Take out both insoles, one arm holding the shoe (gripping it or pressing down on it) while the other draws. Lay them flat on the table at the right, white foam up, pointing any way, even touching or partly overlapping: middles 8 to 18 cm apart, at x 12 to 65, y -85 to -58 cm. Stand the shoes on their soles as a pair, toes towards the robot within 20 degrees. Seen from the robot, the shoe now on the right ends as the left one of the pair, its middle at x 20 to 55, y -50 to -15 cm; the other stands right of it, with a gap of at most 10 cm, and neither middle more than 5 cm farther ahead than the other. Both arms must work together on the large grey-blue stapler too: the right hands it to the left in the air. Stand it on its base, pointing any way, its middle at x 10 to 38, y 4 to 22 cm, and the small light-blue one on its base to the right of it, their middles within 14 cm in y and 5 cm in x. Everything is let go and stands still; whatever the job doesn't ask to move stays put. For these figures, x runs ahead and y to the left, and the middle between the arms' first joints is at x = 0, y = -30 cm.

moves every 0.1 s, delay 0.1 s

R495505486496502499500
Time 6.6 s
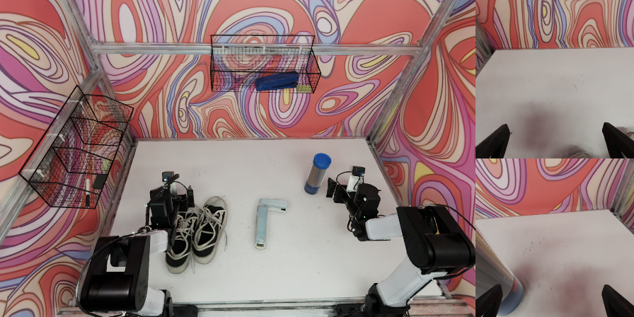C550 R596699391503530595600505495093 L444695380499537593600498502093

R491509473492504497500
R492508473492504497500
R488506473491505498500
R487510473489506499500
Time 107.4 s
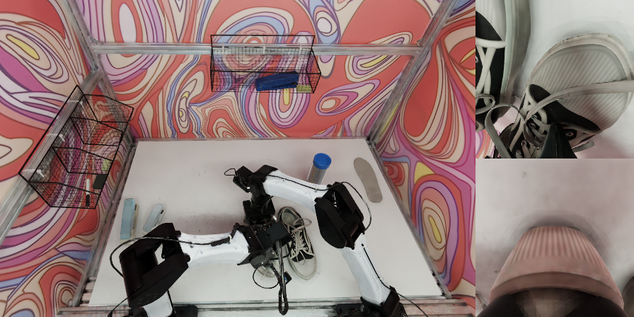C550 R517719359500600496598501520006 L521711331521589539426541447000

R503528502499501497495 L481528491493497509500
R502527501499501498495 L481528491493497509500
R502526501499501498495 L481528491493497509500
R502527501498501498495 L481528491493497509500
R502526501498501498495 L481528491493497509500
R502526501 L481528491493497509500
R502526501 L481528491493497509500
R502526501 L481528491493497509500
R502526501 L481528491493497509500
R502526501 L481528491493497509500
R502526501 L481528491493497509500
R502517500499501498495 L481528491493497509500
R502507500 L481528491493498509500
R502495499501501498495 L481528491493497509500
R502484499 L481528491493497509500
R503472499503501498495 L481528491493497509500
R503461501506501499495 L481528491493497509500
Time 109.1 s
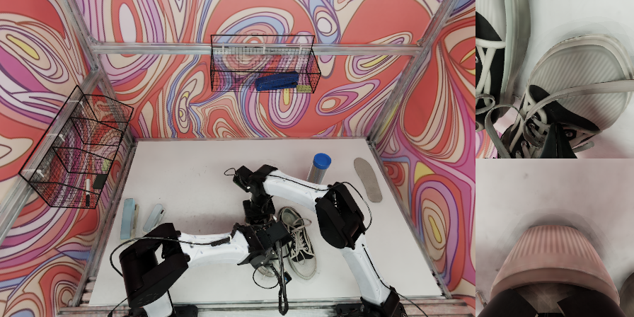C550 R517719359501600496598500519006 L521711331521589539426541447000

R502452501509501500495 L481528491493497509500
R501443501511501502495 L481528491493497509500
R500434504511500502495 L481528491493497509500
R500430508510500503495 L480528491493497509500
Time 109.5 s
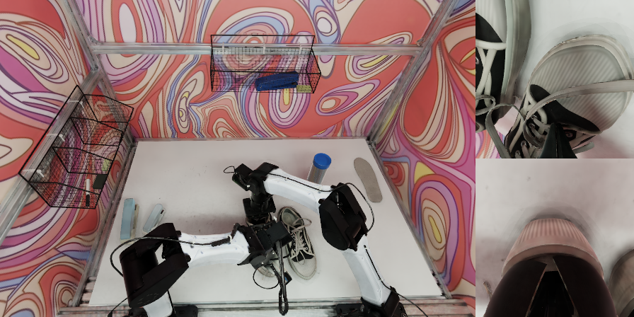C550 R517713359502600501598498519006 L522711331522589539426541447000

R501435509508501502495 L480528491493497509500
R503442509507501501495 L480528491493497509500
R504455506505501501495 L480528491493497509500
R504469504504500500495 L480528491493497509500
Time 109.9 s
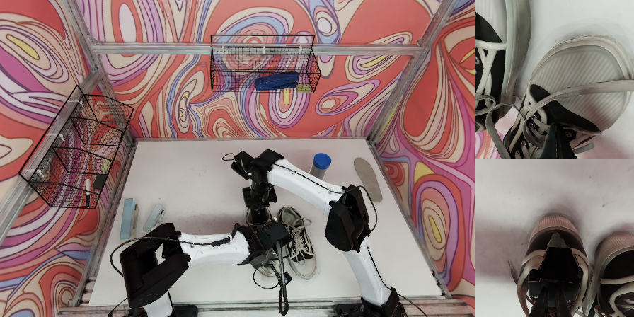C550 R515696362499600507598500519006 L522711331522589539426541447000

R506483500 L480528492493497509500
R506489496 L480528491493497509500
R506491495 L480528491493497509500
R506491495 L480528491493497509500
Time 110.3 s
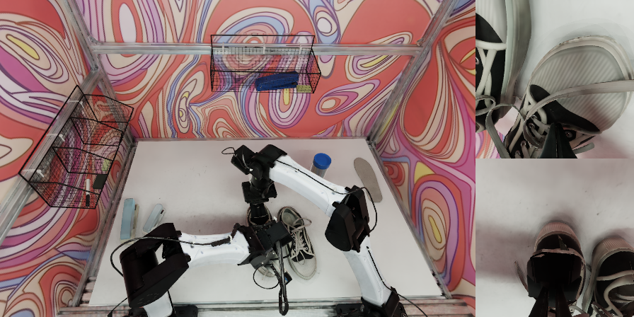C550 R515694364498599510598500519006 L522711331522589539426541447000

R506492495 L480528491493497509500
R506493496 L480528491493497509500
R505495496 L480528491493497509500
R504496497 L480528491493497509500
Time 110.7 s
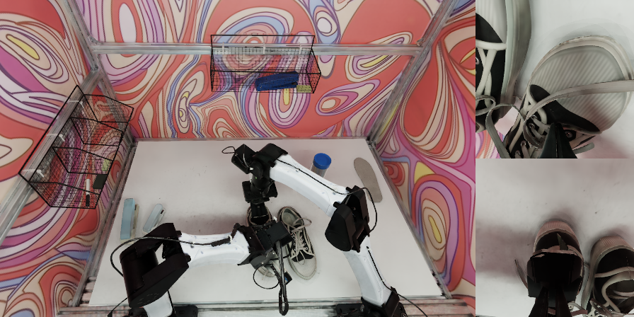C550 R515693363499600510598500519006 L522711331522589539426541447000

R504497497 L480528491493497509500
R504497498 L480528491493497509500
R503497498 L480528491493497509500
R503497498 L480528492493497509500
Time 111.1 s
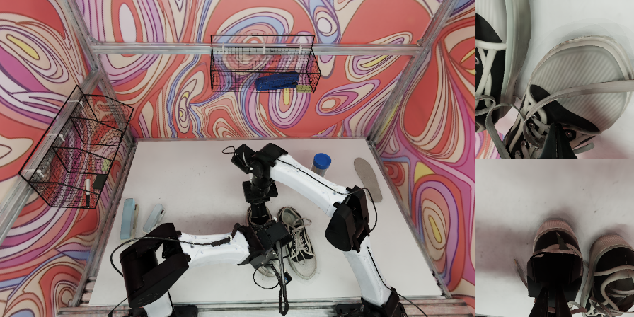C550 R516693363499600509598499519006 L522711331522589539426541447000

R502497498 L480528491493497509500
R502497499 L480528491493497509500
R502497499 L480528491493497509500
R502497499 L480528492493497509500
R501498499 L480528491493497509500
R501498499 L480528491493497509500
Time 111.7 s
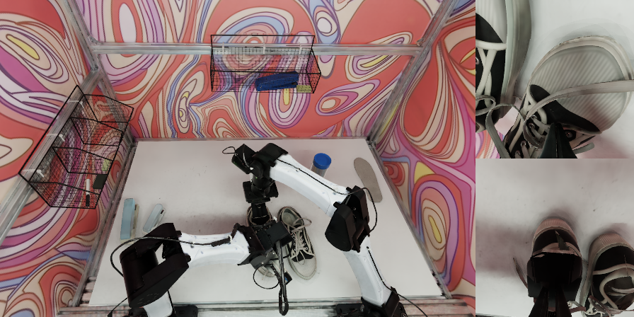C550 R516693363500600509598499519006 L522711331522589539426541447000

L480528491493497509500
L480528491493497509500
L480528491493497509500
L480528491493497509500
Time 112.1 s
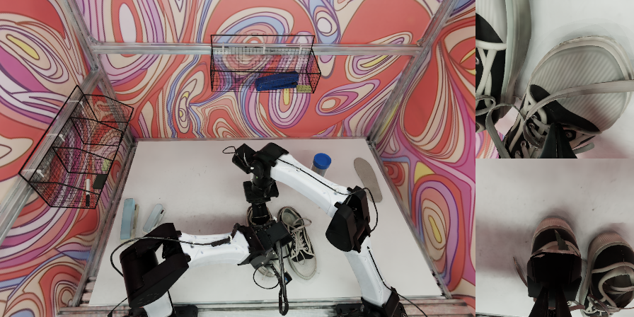C550 R516692363500600509598499519006 L522711331522589539426541447000

L480528491493497509500
L480528491493497509500
L480528491493497509500
R499499508506500501496 L480528491493497509500
R498496515513500502496 L480528491493497509500
R497492523520500504496 L480528491493497509500
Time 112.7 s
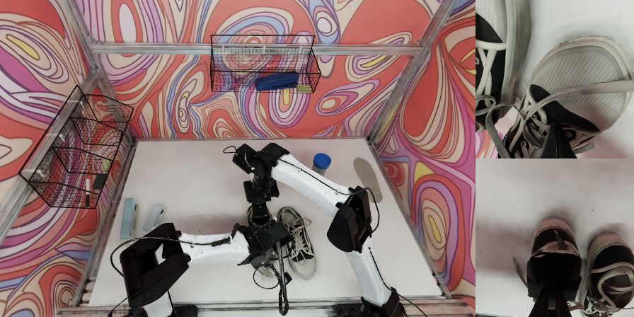C550 R517692363499599511598499518005 L522711331522589539426541447000

R496487530525500504496 L480528491493497509500
R493480538529500505496 L480528491493497509500
R491474546532500506496 L480528491493497509500
R488467550534500507496 L480528491493497509500
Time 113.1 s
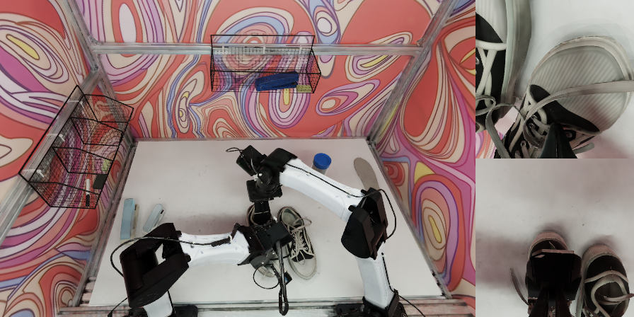C550 R518689367497596528598498518005 L522711331522589539426541447000

R486460552535500507496 L480528491493497509500
R486466544528500506496 L480528491493497509500
R486462542527500506496 L480528491493497509500
R487458540526500506496 L480528491493497509500
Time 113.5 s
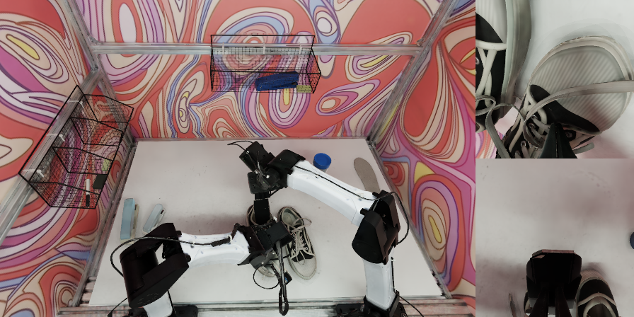C550 R518682375494587549598496518005 L522711331522589539426541447000

R487457538525500507496 L480528491493497509500
R488451538526500507496 L480528491493497509500
R488446538526500507496 L480528491493497509500
R488445538526500508496 L480528491493497509500
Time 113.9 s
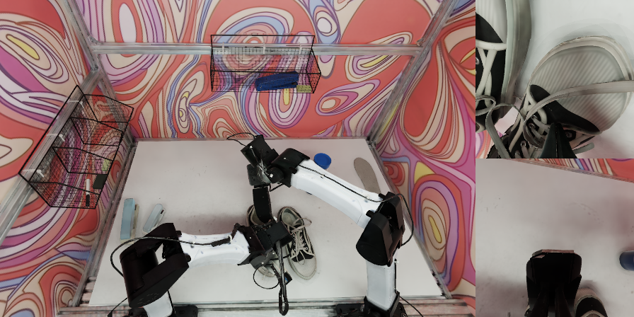C550 R517673382492578563598494519005 L522711331522589539426541447000

R493448539525500509496 L487515497496497505500
R498451540525501510496 L494503502499496502500
R498458535522501510496 L496499504499496501500
R500468533520500510496 L499484507501496499500
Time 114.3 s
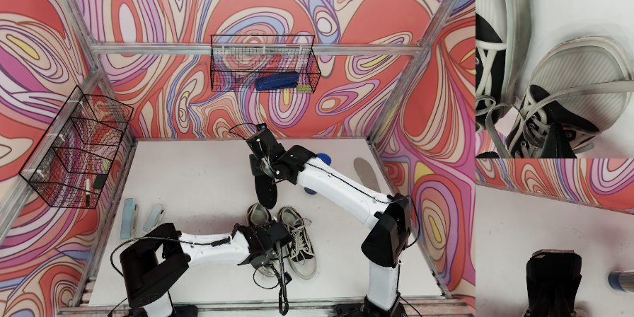C550 R519664389491566574598492518005 L522711330521590539426541447000

R501476532519499510496 L503470510502496497500
R501480530517498510496 L505465511503495495500
R505477533519498511496 L499457512503492492500
R506472535521497512496 L489455511501488492500
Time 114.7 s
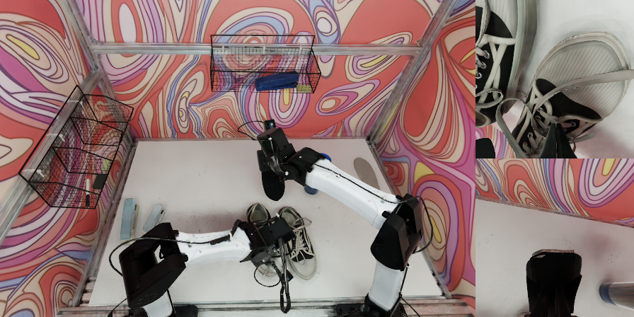C550 R525663394493560580598490517005 L522707331520590539425540446000

R509471537523496513496 L476460511497482490530
R510468539525495514496 L468466511495478489530
R511467540526494514496 L462474508492475488540
R510465540527494513496 L460479504491475488540
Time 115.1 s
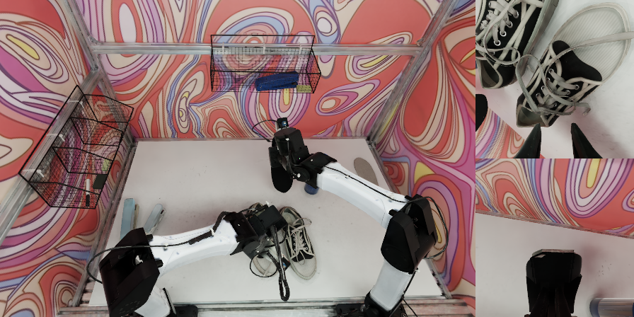C550 R536664402492550586598490515005 L514695335521589540440544433039

R512463539527494513496 L459485501490475488540
R515462538528494512496 L460488499489475488535
R507462530525494511496 L473492498492481491520
R510462526524495511496 L478493498493483491508
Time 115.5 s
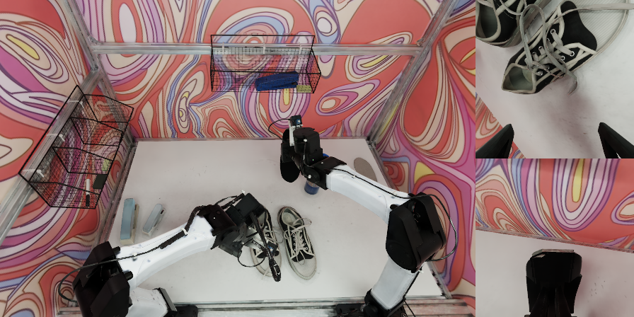C550 R545665410491540591599492514005 L502690336521590538459543420089

R515463524523496510496 L479494499493484492500
R521467523523497509496 L476493500493483491500
R528469524523498508496 L475490501493482490500
R531469523523499508496 L478491499494483490500
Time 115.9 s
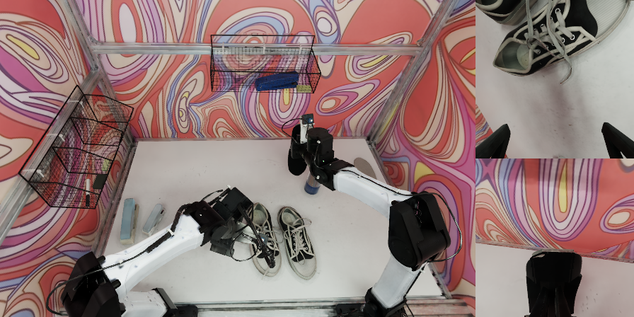C550 R555664416492531595599493511005 L495688336520591535474540412092

R529469522523498508496 L479492499494483491500
R517469518521497507496 L485495498495487492500
R517472518520497506496 L486495499495487492500
R520476519519497505496 L485495499495486492500
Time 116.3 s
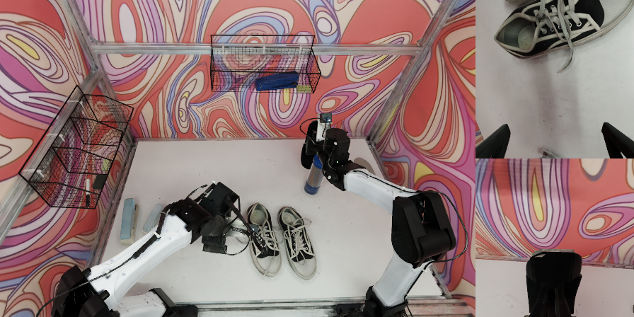C550 R569663420496522597600495505005 L489686336521592534490536407092

R526483521518497504496 L482494500494484491500
R520486519516497504496 L487494500496487492500
R520493520514496503496 L488494499496487492500
R521496521513495503496 L488494499496486492500
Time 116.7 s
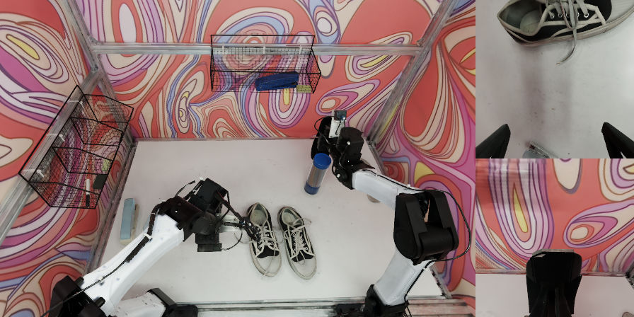C550 R580660424499514599600497501005 L484685336522592532503532405092

R524498523512495502496 L485493500495483491500
R519496519512496502496 L489494500497486492500
R520493520512496502496 L491493500497488492500
R521489521514495502496 L492493500497488492500
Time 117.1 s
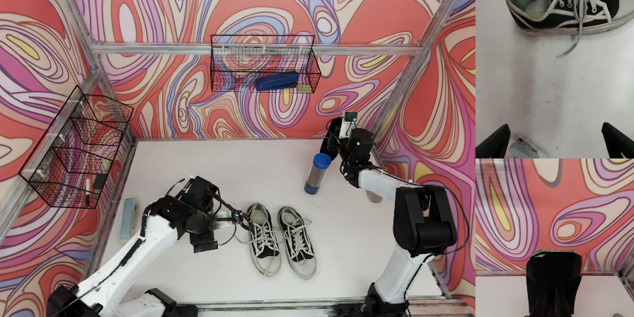C550 R591665427502514599600498499005 L479684335522593530517527405092

R525489524514495501496 L489493500497487491500
R520487521514496501496 L493492501498489493500
R522488519514496501496 L497493501500493494500
R523489518514495500496 L501494501501496495500
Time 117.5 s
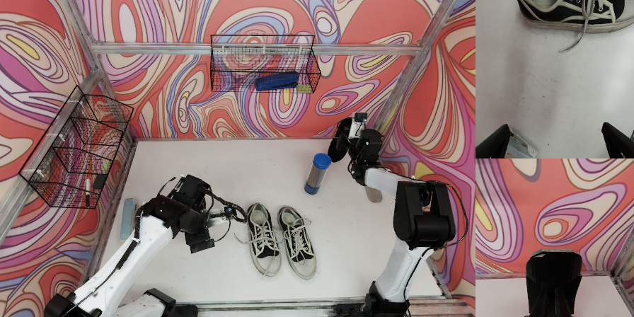C550 R602668431504514599600499496005 L476684335523593528527522406092

R519490518514495500496 L502494503501496496500
R514501507513495500496 L501494503502496496500
R507509495512495500496 L501494503502497497500
R498505495512494500496 L501494503502498497500
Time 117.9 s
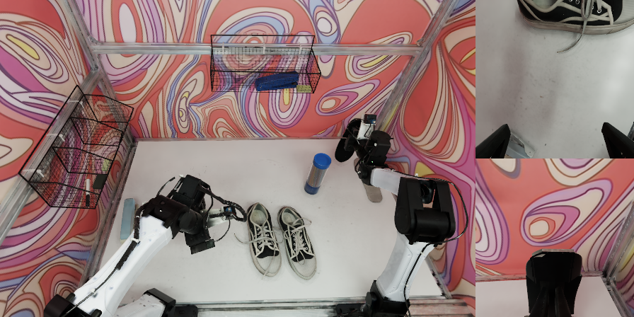C550 R610671432505512599600499495005 L476683335524593528529521407092

R493508488511494500496 L501495504502498498500
R492504484513494499496 L502497504
R493503484513495499496 L502497504
R493502479512495499496 L502497503
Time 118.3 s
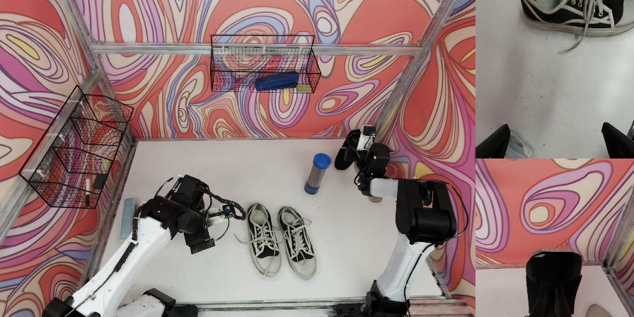C550 R610679425503510599600499497005 L476683335525592529532521407092

R494510473509495500496 L501498503
R494512475507495500496 L501498502
R495519474505496500496 L501498502
R496524473503496501496
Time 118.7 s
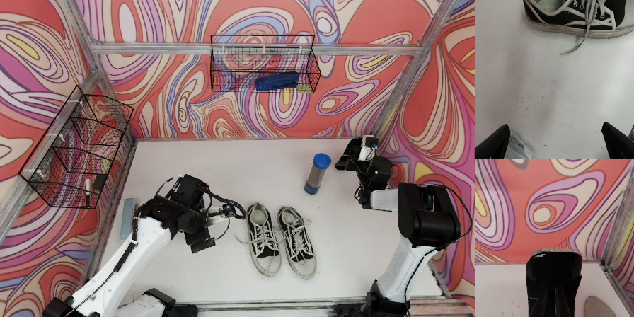C550 R610680417502505600600499498005 L476682335525592530532521408092

R496524474502496501496
R496530474501496501496
R496533474500496501496
R495531478500496501496
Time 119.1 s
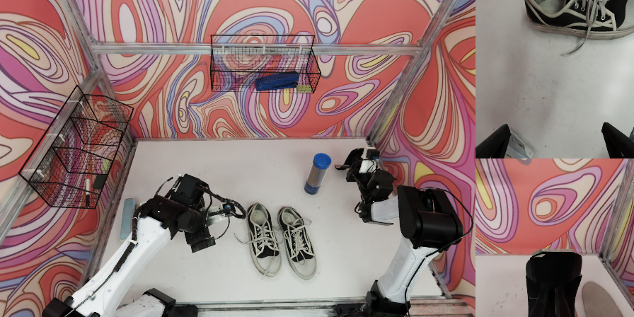C550 R609686408502504600600499498005 L476682336526592531532522408092

R496533483499497501496
R495532486501496500496
R494521489504496500496
R495515492506496499496
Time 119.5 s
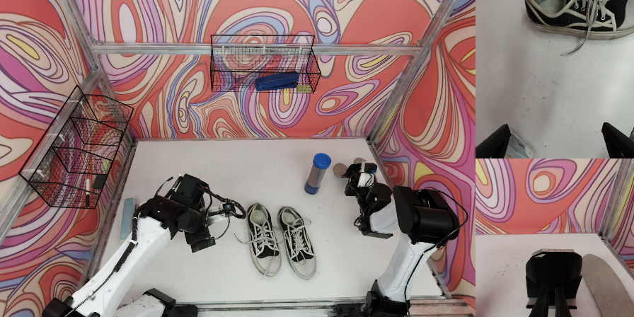C550 R610699401502513599600500498005 L476682336526592531532522408092

R495502497508496499496
R495496500509496499496
R495493501508496499521
R495493501508496499521
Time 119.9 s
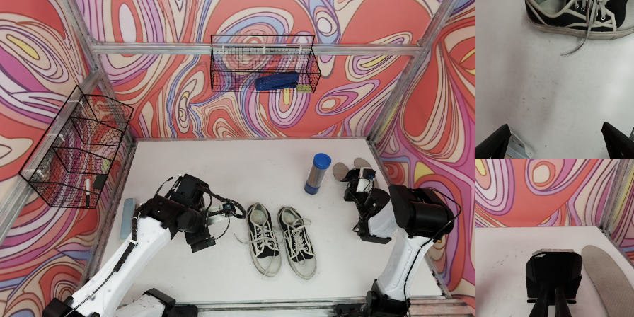C550 R610703399503513599600500497009 L476682336526592531532522408092

R495494501507496500515
R494494501507496500500
R495491502507496500500
R496486502508497499500
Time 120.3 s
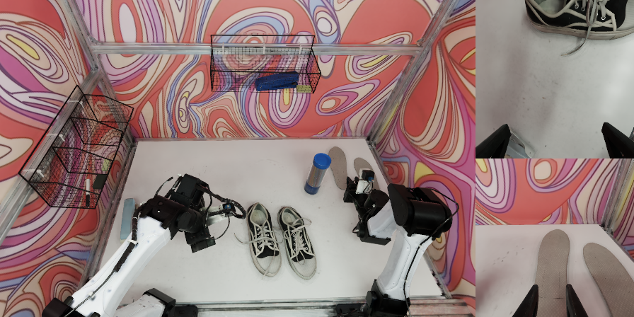C550 R609705399501514599600500499025 L476682336526592531532522408092

R498483502508498499500
R499485502507499499500
R500486497502500499500
R501488492497501500500
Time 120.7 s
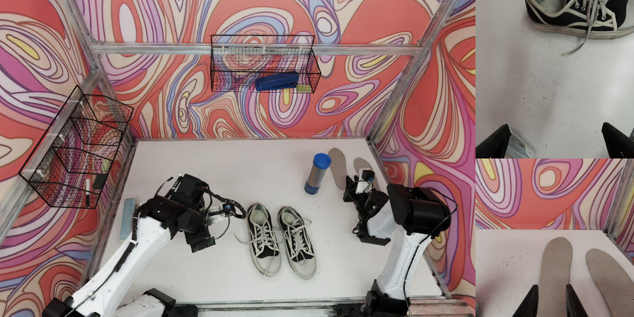C550 R608702399498509600600499502025 L476682336525592531532522408092

R501489486493501500500
R501486483491501500500
R501490483489500500500
R501497482486500500500
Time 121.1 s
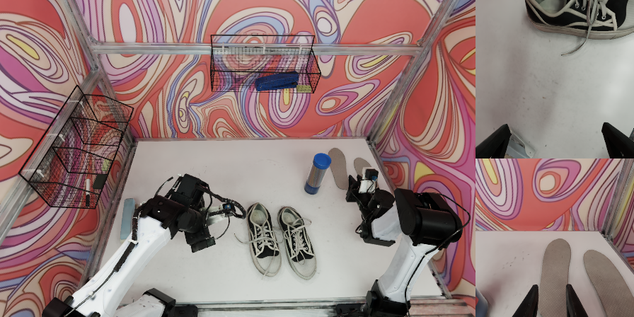C550 R609696395499512599600500501025 L476682336525592531532522408092

R500503482484500500500
R499505481484500500500
R499505483484500500500
R499504483484500500500
